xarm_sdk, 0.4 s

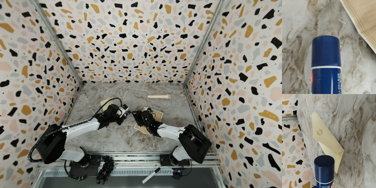R 287 -24 124, 64 63 -45, -32 -31 -90, 57. L 289 57 101, 49 -49 -72, -71 -70 -1, 24. Camera -126 -61 883, 64 -2 -77, -1 -100 1
right.set_servo_cartesian([286.8, -23.6, 124.0, -116.4, 0.0, -45.4])
right.set_gripper_position(513)
left.set_servo_cartesian([289.3, 56.8, 101.1, -179.5, -43.7, -45.6])
left.set_gripper_position(218)

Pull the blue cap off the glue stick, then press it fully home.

right.set_servo_cartesian([310.1, 3.2, 114.2, -116.5, -0.1, -45.4])
right.set_gripper_position(439)
left.set_servo_cartesian([289.4, 56.7, 101.3, -179.5, -43.7, -45.6])
left.set_gripper_position(121)
